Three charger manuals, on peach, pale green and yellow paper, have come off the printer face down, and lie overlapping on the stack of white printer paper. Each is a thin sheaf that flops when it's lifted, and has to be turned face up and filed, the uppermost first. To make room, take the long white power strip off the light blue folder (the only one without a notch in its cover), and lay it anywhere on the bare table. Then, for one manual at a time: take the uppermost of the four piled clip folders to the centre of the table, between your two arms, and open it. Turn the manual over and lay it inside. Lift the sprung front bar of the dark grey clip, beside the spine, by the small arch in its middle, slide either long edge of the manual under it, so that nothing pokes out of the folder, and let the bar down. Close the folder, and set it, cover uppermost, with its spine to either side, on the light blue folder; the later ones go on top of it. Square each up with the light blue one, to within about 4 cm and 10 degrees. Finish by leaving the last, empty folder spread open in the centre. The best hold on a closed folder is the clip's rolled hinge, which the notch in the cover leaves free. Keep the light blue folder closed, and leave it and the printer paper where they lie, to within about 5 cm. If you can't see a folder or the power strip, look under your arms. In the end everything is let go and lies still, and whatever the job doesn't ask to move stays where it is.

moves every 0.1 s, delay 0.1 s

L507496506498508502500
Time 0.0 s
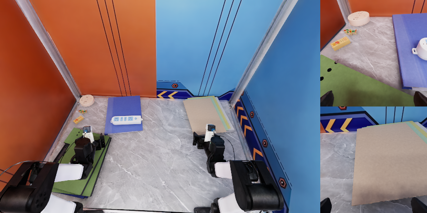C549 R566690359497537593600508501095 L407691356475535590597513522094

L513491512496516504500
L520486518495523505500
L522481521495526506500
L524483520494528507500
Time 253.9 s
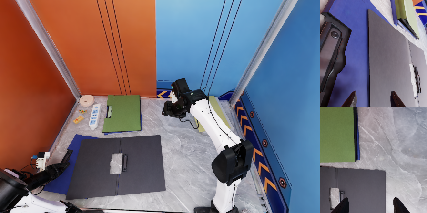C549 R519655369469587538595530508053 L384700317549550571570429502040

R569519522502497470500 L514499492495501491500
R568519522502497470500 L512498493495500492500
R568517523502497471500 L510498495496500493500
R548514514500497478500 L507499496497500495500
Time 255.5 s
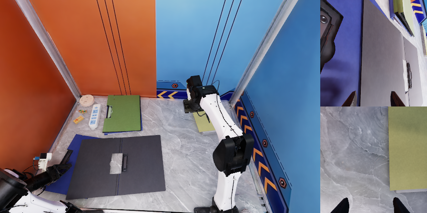C549 R547661379504591542599491510053 L388699315554549568564423505040

hold
hold
hold
R501503505501500495500 L499485498500499501500
R503507511502500489500 L499470495
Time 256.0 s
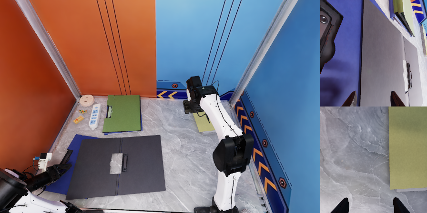C549 R547662379504591541599491510053 L388699315554549568564423505040

R504510515502500485500 L499458493500498501500
R504510521504499480500 L509453493499500503500
R506506525507499477500 L520454493496501503500
R507499522508500481500 L523467493495502500500
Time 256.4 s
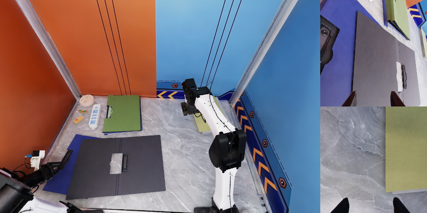C549 R548669382518590539596476512053 L386687314549552570568427505040

R508497523508500480500 L531476497492503502492
R509496524509500479500 L539484500490505504492
R507496524509500481500 L540488501490505506493
R506499523508500480500 L541493500489504508489
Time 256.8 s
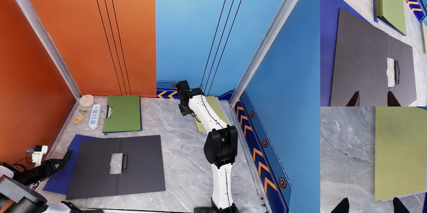C549 R550673387534585542590458513053 L396678314549559564574433504032

R507499524508500479500 L540499501487503508490
R507497524508500480500 L538503502487503509495
R507497524508500479500 L536505504487501511494
R507497524509500478500 L534508506487499512494
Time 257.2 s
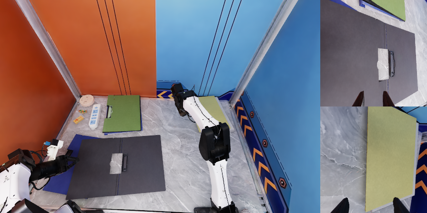C549 R552677392547577543581443513053 L411676314548570553581441504020

R506495523509501480500 L528510506488498512500
R506496523508501479500 L525512509488496513500
R506496524509500478500 L525515511488495515500
R506495521508500479500 L521514512490495514500
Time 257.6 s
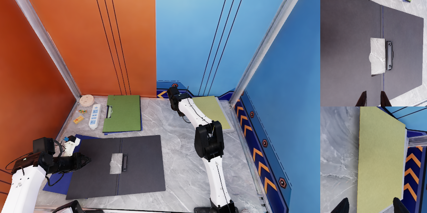C549 R553681398560565546569428512053 L424678314543582538587452504017

R506496521508500478500 L521515514491494515500
R505498522508501477500 L520516518491493516500
R504496521508501479500 L519512520494494515500
R502491515508501485500 L521508523496494515500
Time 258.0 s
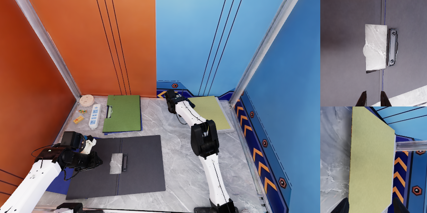C549 R556686403571552548554416512053 L435685314532592522594466506017

R501485509507501491500 L524508524497494515500
R500481507507501495500 L523507522498495514500
R499483505506501496500 L526509521497496514500
R499484504506501497500 L524508520497496513500
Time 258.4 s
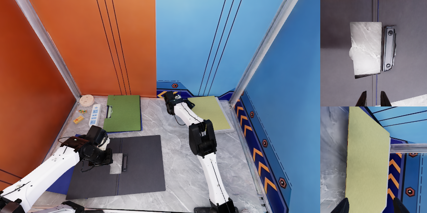C549 R556686404573548549549413511053 L444689317520597513597479508017

R498485504506501497500 L524508519497497513500
R498487503505501498500 L516505512498497509500
R498489502503500499500 L511504508499497508500
R499493501 L509502506499498508500
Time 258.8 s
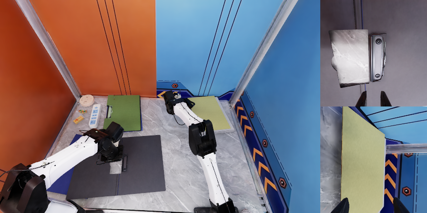C549 R556683405575544550547412507053 L452692321511599507599489509017

R500497500 L511503507498499508500
L511504506498500507500
L508503505499499506500
L506502504500499506500
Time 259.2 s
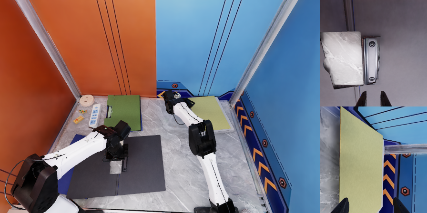C549 R556682405575543550546412507053 L455694322505600503599494509017

L506501503500500506500
L506501503500500506500
L506502503499500505500
L503501503500499505500
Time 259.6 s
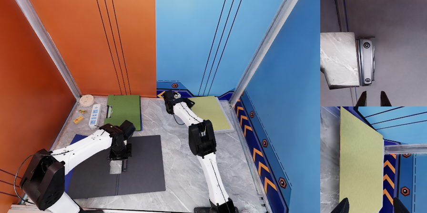C549 R556682405575543550546412507053 L458694323502600500600498509017

L501500502501499504500
L499499501502500503500
L499499501502500503500
L499499502502500503500
